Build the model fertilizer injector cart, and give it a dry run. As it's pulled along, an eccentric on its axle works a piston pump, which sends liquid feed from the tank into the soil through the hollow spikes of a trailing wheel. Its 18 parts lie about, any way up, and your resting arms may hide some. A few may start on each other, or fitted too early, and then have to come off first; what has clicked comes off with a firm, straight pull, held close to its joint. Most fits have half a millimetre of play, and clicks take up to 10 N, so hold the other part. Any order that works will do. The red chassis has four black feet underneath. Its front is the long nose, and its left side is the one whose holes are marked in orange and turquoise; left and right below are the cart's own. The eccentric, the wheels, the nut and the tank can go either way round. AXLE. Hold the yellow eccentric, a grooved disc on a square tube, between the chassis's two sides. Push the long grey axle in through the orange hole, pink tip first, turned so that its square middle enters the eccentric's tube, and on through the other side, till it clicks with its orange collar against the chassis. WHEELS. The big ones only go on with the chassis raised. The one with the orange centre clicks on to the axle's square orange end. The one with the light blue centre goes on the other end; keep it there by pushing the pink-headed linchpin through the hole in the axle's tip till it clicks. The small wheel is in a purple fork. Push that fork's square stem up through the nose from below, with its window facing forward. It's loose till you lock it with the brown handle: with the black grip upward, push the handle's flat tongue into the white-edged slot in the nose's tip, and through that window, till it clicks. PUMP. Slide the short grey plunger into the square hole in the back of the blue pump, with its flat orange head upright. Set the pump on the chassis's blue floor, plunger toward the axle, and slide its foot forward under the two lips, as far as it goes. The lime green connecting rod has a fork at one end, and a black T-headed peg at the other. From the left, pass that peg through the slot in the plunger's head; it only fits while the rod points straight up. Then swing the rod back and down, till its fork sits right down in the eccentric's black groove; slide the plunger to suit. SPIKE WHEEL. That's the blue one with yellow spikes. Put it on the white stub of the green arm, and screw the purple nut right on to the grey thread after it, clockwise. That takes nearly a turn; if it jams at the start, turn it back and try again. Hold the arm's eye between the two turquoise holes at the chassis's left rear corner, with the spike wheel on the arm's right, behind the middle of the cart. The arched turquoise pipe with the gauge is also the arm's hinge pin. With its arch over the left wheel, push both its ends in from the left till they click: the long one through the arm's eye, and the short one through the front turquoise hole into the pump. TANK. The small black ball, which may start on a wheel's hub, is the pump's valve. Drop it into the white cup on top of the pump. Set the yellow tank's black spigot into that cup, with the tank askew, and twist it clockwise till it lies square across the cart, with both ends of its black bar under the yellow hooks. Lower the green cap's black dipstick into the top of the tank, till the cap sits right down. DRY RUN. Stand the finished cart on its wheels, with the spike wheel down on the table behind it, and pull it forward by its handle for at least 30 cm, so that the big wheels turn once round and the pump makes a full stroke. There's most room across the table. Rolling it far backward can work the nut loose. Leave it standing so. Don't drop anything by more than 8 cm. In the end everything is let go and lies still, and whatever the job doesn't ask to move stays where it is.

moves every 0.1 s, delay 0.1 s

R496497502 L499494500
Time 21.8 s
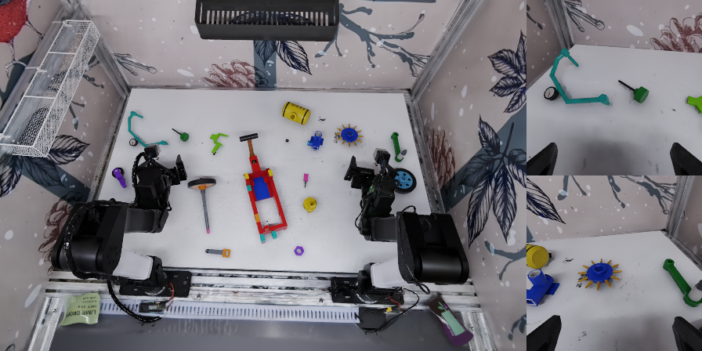C563 R577703364515524596599504484094 L415707369486532594599501515093

R491494504499499501500 L498488500
R481486509498498503489 L496473501501499500500
R474477514497498504489 L495458503502498500500
R464469518496498505492 L491445504502497500500
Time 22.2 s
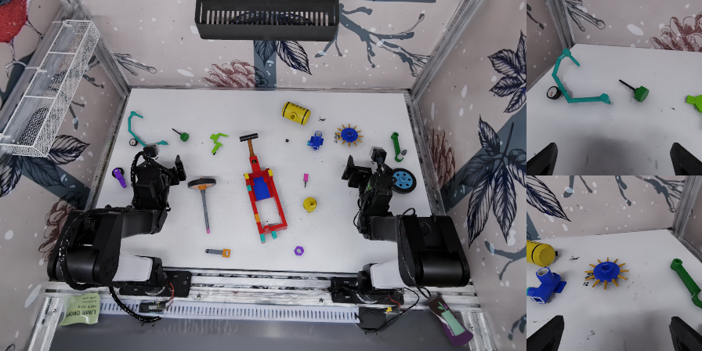C563 R572700367510525596599505488083 L415702369485532594599501515093

R459470518492498506500 L488441503500496500500
R457476514489498506500 L484452499496495500500
R459480510488499505500 L482465496494495500500
R467487505488501504500 L481486494493495500500
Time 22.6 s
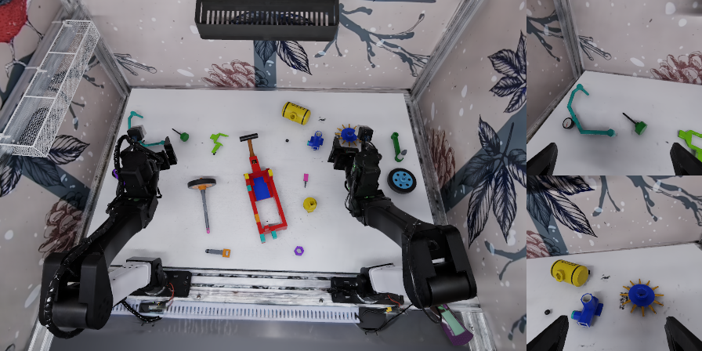C563 R556687375502528596599511495081 L411681371481527594598500520093

R474491502489501503500 L482498494493495500500
R484495500491502502492 L486515495496496499500
R488497499493502501492 L488522497499496500500
R483495499494502501495 L488532498501497500500
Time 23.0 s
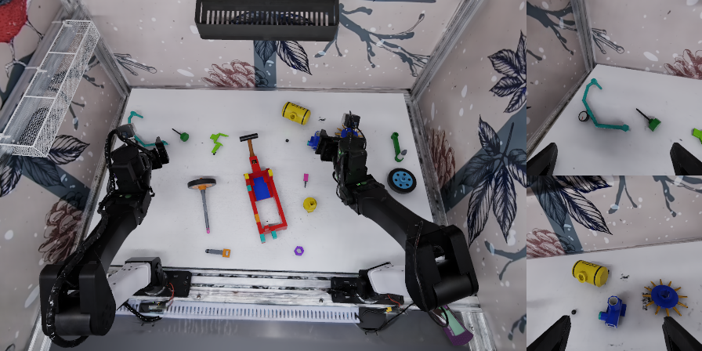C563 R547683376500534594599513496074 L405685369476533591597501525093

R477490501495501501500 L488539498501496500500
R482491502496501501500 L490519501504497500500
R478492501496501501500 L495496505508499500500
R473496499494501501500 L497480507510500501500
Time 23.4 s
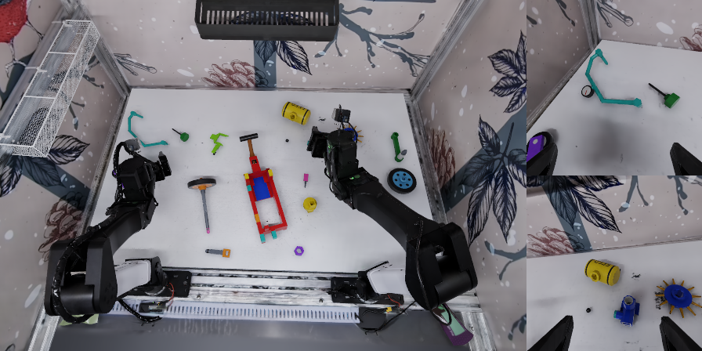C563 R540679377498537593599515497073 L403699367473539588596503528093

R467495499494500501500 L498481506509500501500
R464496498495500501488 L498487504506500500500
R465499497495501501488 L498489503505499500500
R474503497496501500494 L498492502504500500500
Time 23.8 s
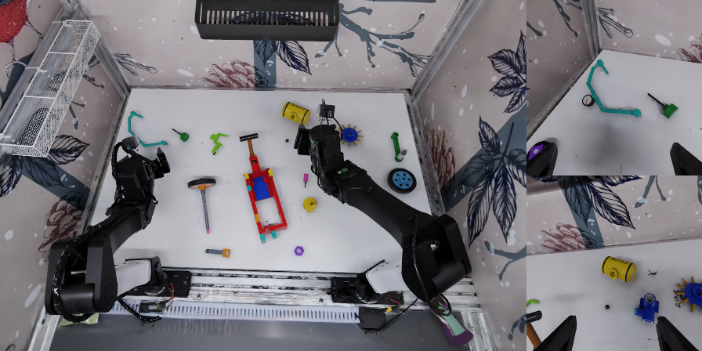C563 R527677377493541591599516500062 L402696368473534590596502528093

R473504495496501500500 L499494501
R471504493496502500500 L500496500
R462502492497501500500
R473501494
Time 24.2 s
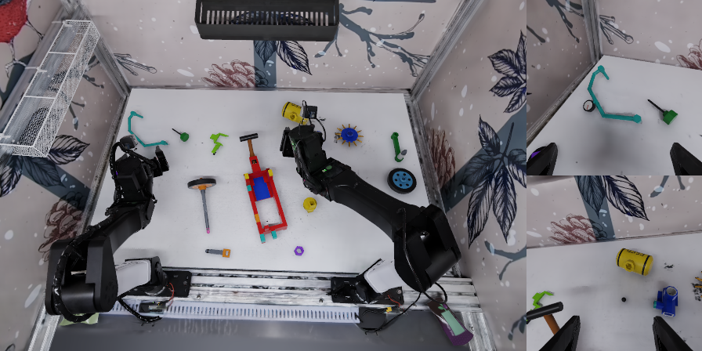C563 R515679375490544589599516503062 L402694368473532591596501528093

R476502492498502500494
R475502491497502500494
R478500493
R480501492
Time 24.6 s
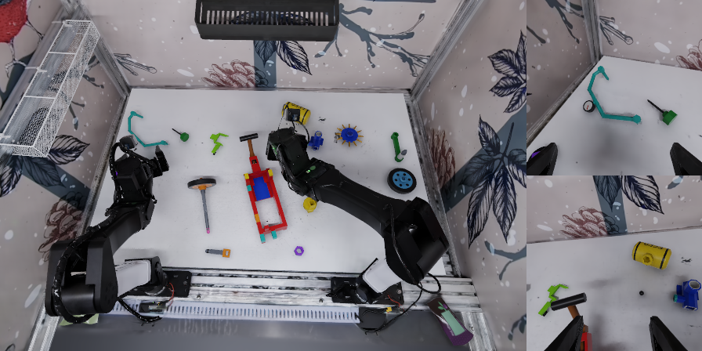C563 R505679372488546588598517505056 L402694368473532591596501528093

R487502494499502499500
R489501495499502499492
R488500495499502499492
R484501493499501499495
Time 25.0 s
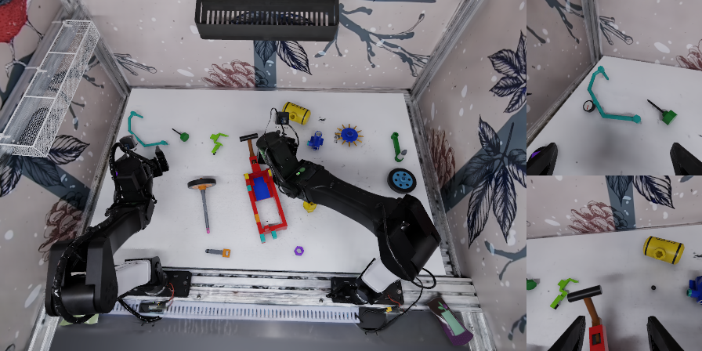C563 R501680370488547587598517505049 L402694368473532591596501528093

R480502491
R472506486499500499500
R468509482
R473509484499501498500
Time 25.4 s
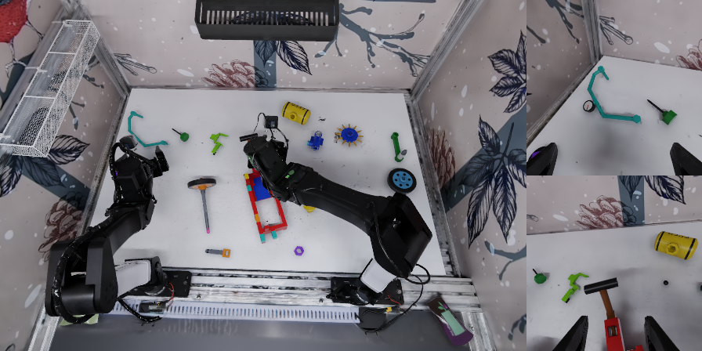C563 R491682366485548587598517508048 L402694368473532591596501528093

R475512483500501498495
R476514483500502499495
R483511488
R484510489501502499492
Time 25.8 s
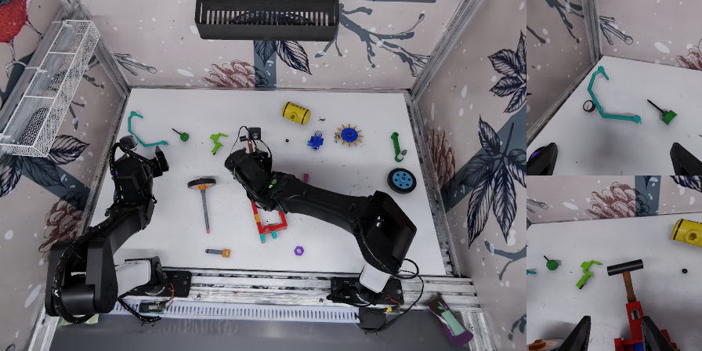C563 R482687360483549585598516510044 L402694368473532591596501528093

R487508491502502500493
R481512486502502500495
R474517481502501500500
R480512486
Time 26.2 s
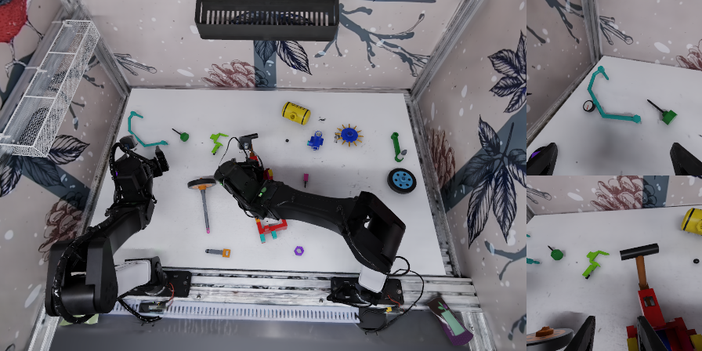C563 R476692355483550585598514512036 L402694368473532591596501528093

R481511486502501501500
R480510485503502502500
R475514481504501502500
R472519474503500501494
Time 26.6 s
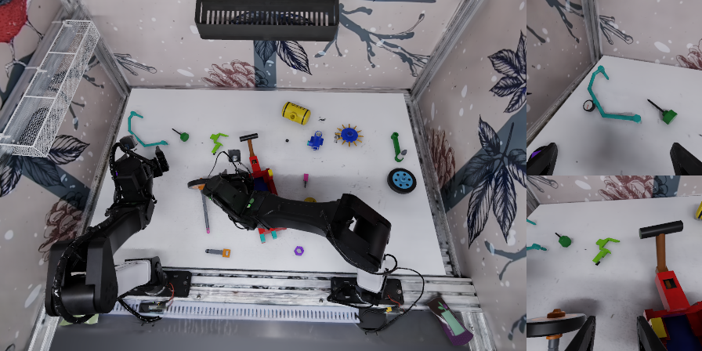C563 R469698349481550585598514514036 L402695368473532591596501528093

R474520473503500501494
R475517475504501502500
R483509484504502503500
R483509483504502502500
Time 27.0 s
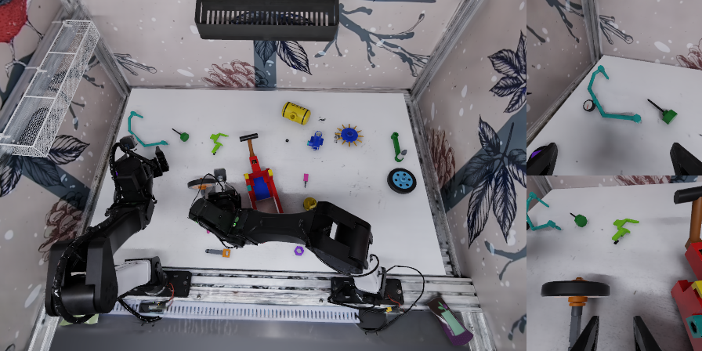C563 R460706340478549584597512519030 L402695368473532591596501528093

R484509483504502502500
R483511481504502502500
R485513481503501501500
R491508489503502501500
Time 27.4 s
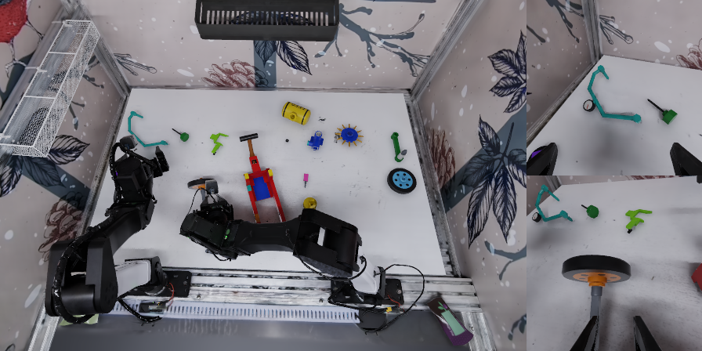C563 R455710333476548584597513521030 L402695368473532591596501528093

R493504493503503501500
R494502495503503501500
R493503494503503501500
R495505492503502500500
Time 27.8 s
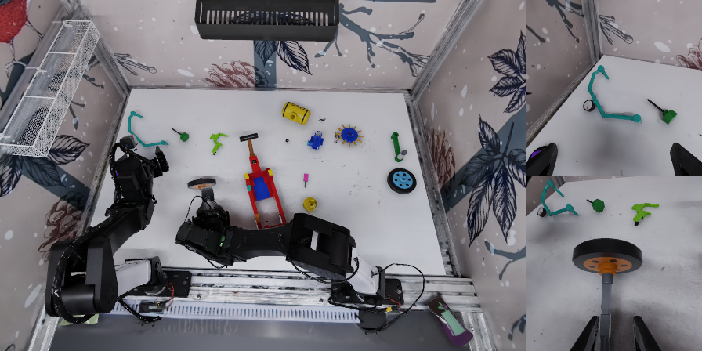C563 R452712331475547585597514521030 L402695368473532591596501528093

R496506493503502499500
R496505494503502499500
R495504495502502500500
R495504495502502500500
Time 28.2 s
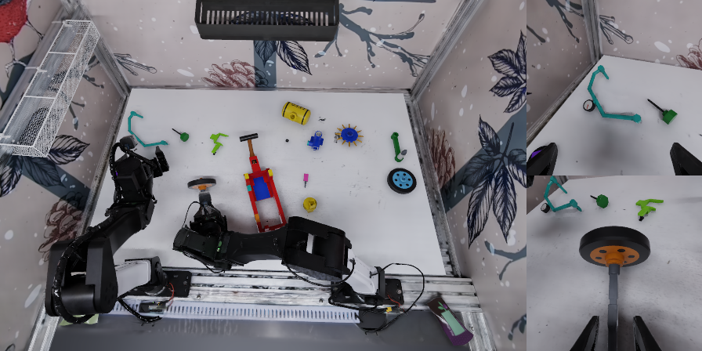C563 R450714329475547585597514522030 L402695368473532591596501528093

R497503496502502500500
R500503498502502499500
R501502499503502499500
R501501500503503499500
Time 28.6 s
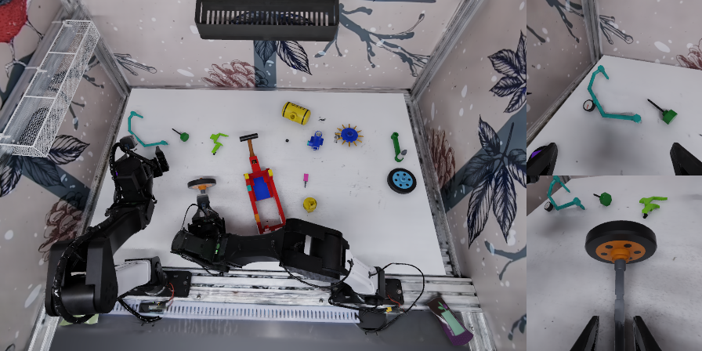C563 R449714328474546585597514522030 L402695368473532591596501528093

R501501500502502499500
R502502500502502498500
R502502500
hold
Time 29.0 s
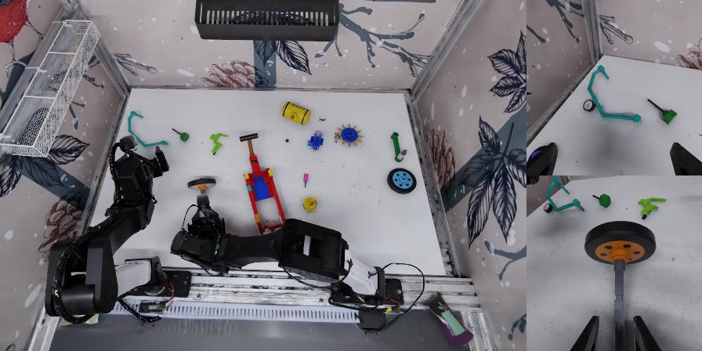C563 R449714328475545586597514521030 L402695368473532591596501528093

hold
hold
hold
hold
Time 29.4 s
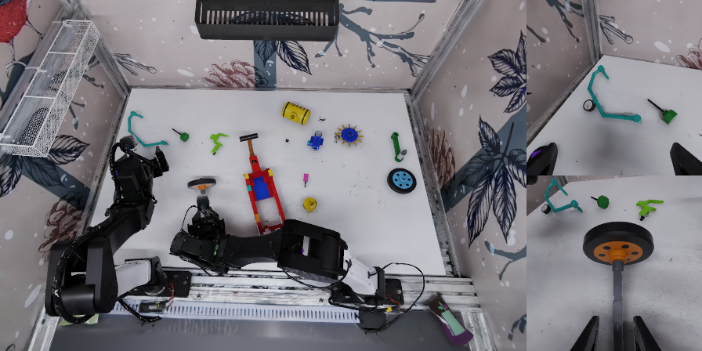C563 R450714328476545586597513520030 L402695368473532591596501528093

hold
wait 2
R498501504
R497503509501501499500
R495506517501501497500
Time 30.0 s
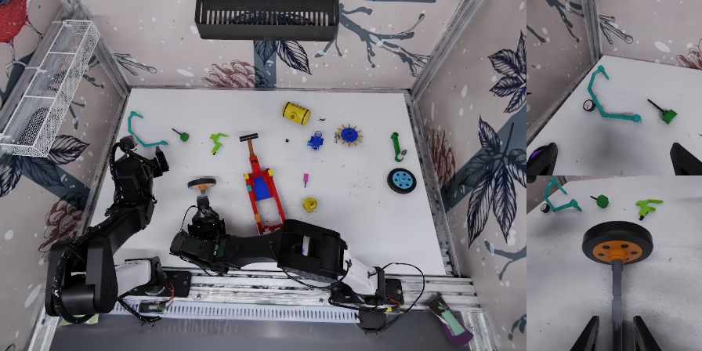C563 R449714328476545586597513520030 L402695368473532591596501528093

R495509524502501496500
R498507522502501496500
R498506521502501496500
R495503518
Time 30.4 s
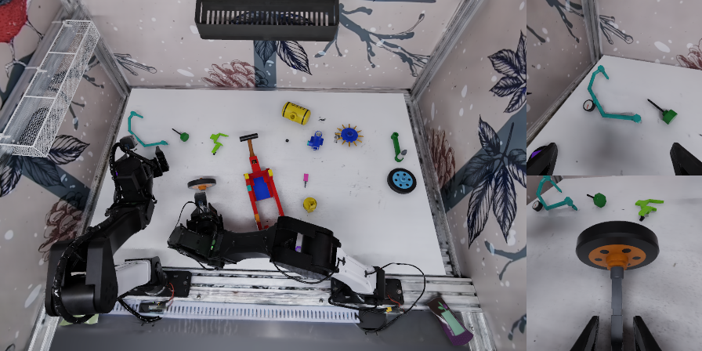C563 R449718334480545587598508518030 L402695368473532591596501528093

R494502517
R496502513
R497502512
R496502512
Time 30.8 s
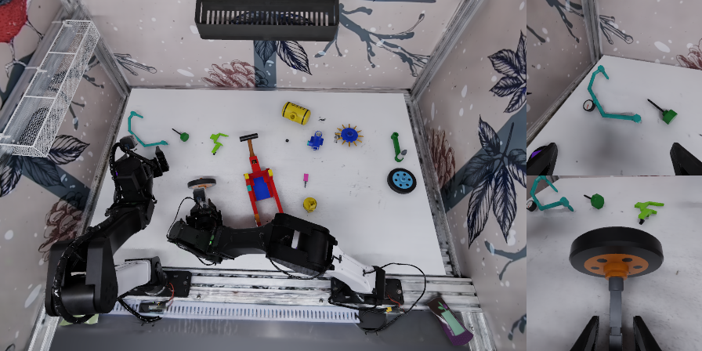C563 R448719337481544588598506518030 L402695368473532591596501528093

R495503512
R494503512
R494503511
R494503510
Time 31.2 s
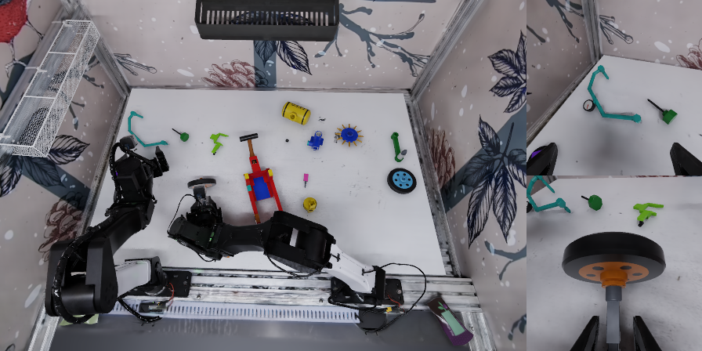C563 R447720340482544588598506517030 L402695368473532591596501528093

R495501507
R496501505
R496500504
R496501504
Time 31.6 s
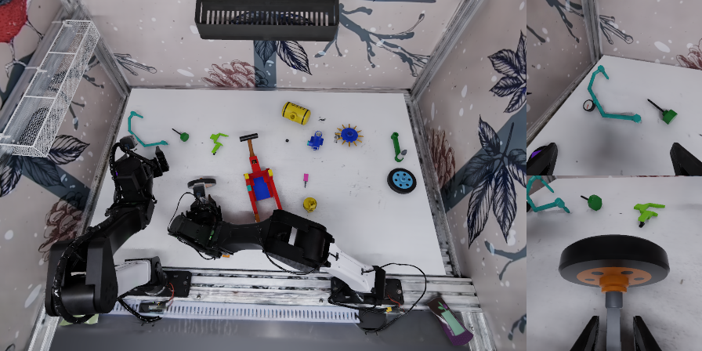C563 R447720341482544588598506518030 L402695368473532591596501528093

R497501504
R497501504
R498500503
R498501502
hold
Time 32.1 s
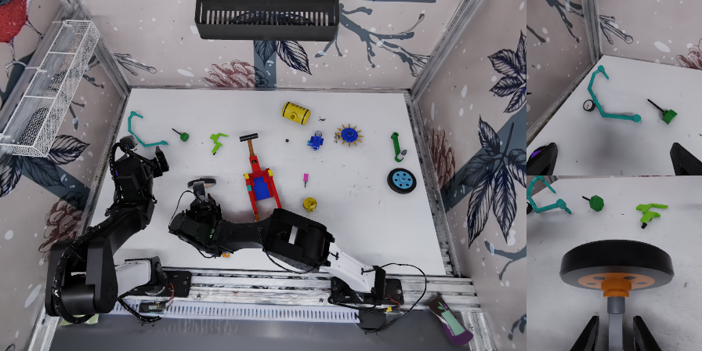C563 R446720342480544588598507519030 L402695368473532591596501528093

hold
hold
hold
hold
R501499500501500499470
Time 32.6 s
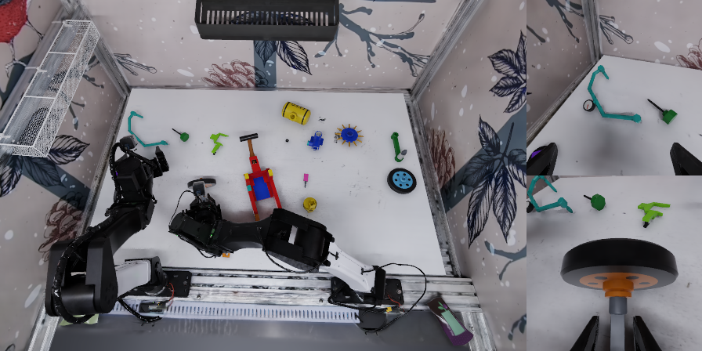C563 R446720342480544587598507519030 L402695368473532591596501528093

R501499500501500499470
R501500500500500499489
R501499500500501500491
R501500500500501500491
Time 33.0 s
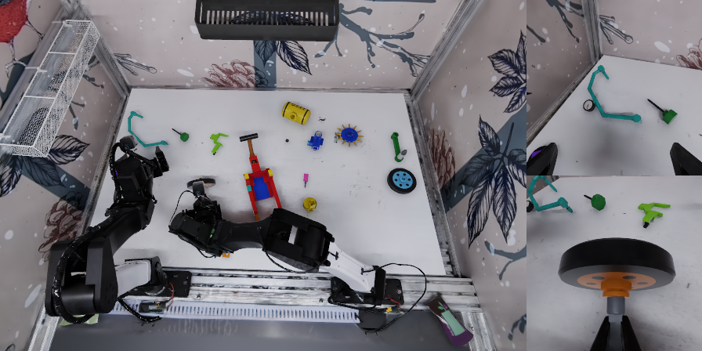C563 R446720342480544587598507519010 L402695368473532591596501528093

R501499499500500500491
R501500500
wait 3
R501494500 L503497499499502499495
R501489500 L506493498498504499495
R505479498499497501491 L513484495497509497485
R508469497498494502491 L520477493496513496487
R515461494496488505491 L527470492494518494486
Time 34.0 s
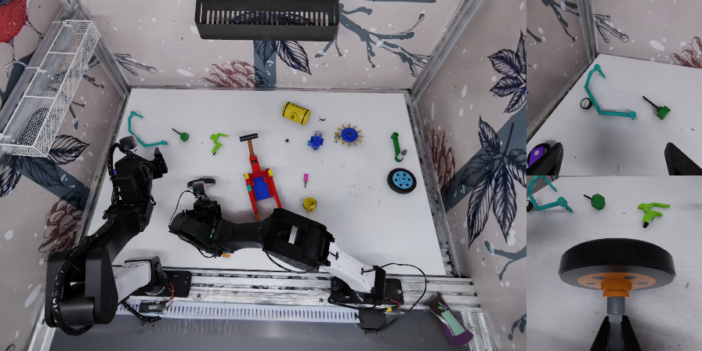C563 R448720341479546587598506521010 L405691366479534592597499522078

R518454493495483509491 L531469489492521493493
R517450493495480513491 L535478486488523492500
R512447494495477517491 L538487483486525492500
R508448492495475518491 L539496482485526492500
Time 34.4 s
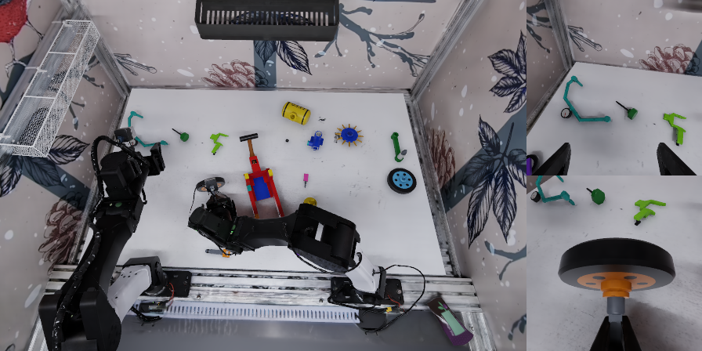C563 R458713339465552578593511534010 L414678363500537593600492503071

R508450489495474518491 L539499480485527492500
R507451487495474518491 L540501480487527491500
R507453485495473518491 L541500480489527491500
R508456484495472517491 L542499479490527491493
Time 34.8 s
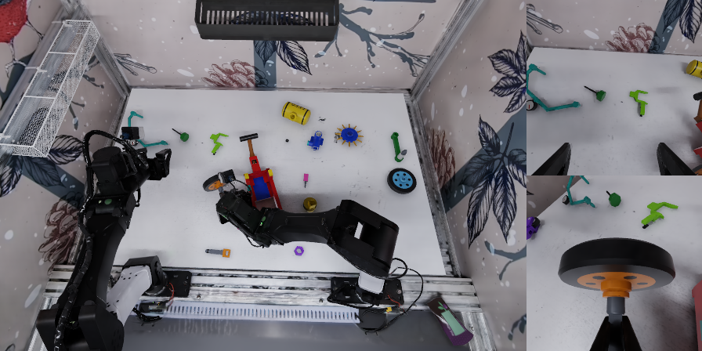C563 R465705337445553564583525550010 L424679357525548584597483481071

R509459483495472517491 L541497479491527491493
R510464482496472517491 L541496480492528491491
R510467480496471517491 L541497481492528490494
R509470480497472517491 L542498480491528490491
